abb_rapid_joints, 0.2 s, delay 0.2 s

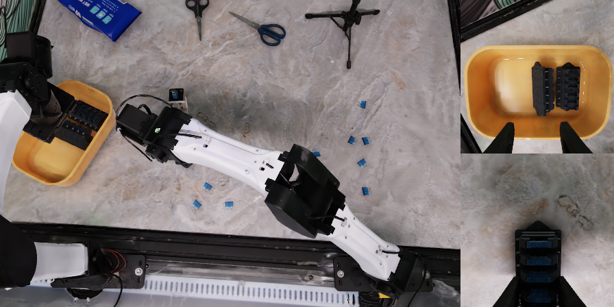R joints 62 140 122 -64 17 59, 283 125 38, 34 -1 -94, 3 -100 2, 36. L joints 7 87 71 -63 -17 -56, 295 387 140, 15 31 -94, 90 -43 0, 46. Camera -2 -5 845, 31 3 -95, 1 -100 -3
T_ROB_R: MoveAbsJ [62.1,140.1,122.4,-63.6,17.5,59.3], vmax, fine, tool0;
T_ROB_R: g_MoveTo 35.7;
T_ROB_L: MoveAbsJ [6.9,87.4,71.0,-63.1,-16.6,-55.9], vmax, fine, tool0;
T_ROB_L: g_MoveTo 45.7;

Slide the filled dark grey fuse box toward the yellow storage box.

T_ROB_R: MoveAbsJ [62.2,140.5,121.3,-61.4,18.0,60.0], vmax, fine, tool0;
T_ROB_R: g_MoveTo 23.7;
T_ROB_L: g_MoveTo 46.1;
